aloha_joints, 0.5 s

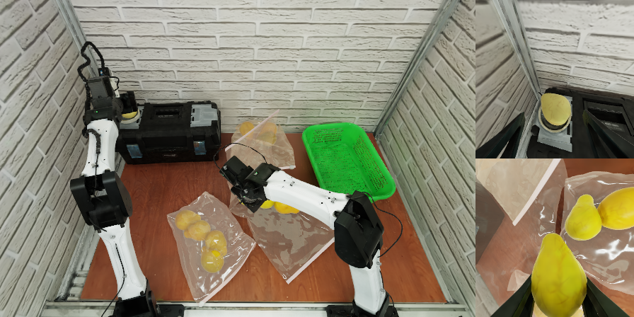R joints 50 117 99 -54 18 89, 340 20 118, 42 4 -90, -60 -74 -31, 55. L joints 15 128 129 -26 0 0, 624 473 291, 87 24 -43, 26 -96 0, 84. Camera -126 51 887, 63 0 -77, 1 -100 0
[0.266, 2.231, 2.252, -0.461, -0.002, 0.004, 0.91, 0.876, 2.037, 1.730, -0.935, 0.312, 1.548, 0.60]

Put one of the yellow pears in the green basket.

[0.291, 2.080, 2.041, -0.436, 0.188, 0.100, 0.69, 0.755, 1.957, 1.666, -0.943, 0.297, 1.361, 0.48]
